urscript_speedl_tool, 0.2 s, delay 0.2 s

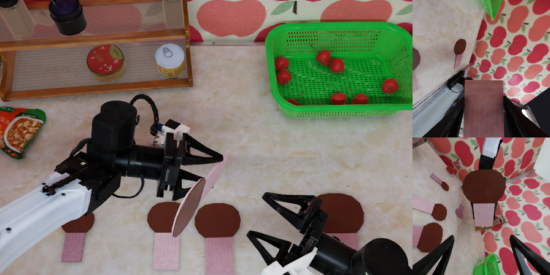R 91 624 186, -85 4 53, 20 -90 39, 93. L 6 637 277, 97 22 -4, 22 -90 38, 63. Camera 848, 0 88 48, 100 0 0

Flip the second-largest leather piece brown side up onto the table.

speedl(in_tool([0.008, 0.002, 0.050, -0.03, 0.01, -0.02]), a=5) # right
rq_move(0) # right
speedl(in_tool([0.000, 0.000, 0.000, 0.00, 0.00, 0.00]), a=5) # left
rq_move(112) # left
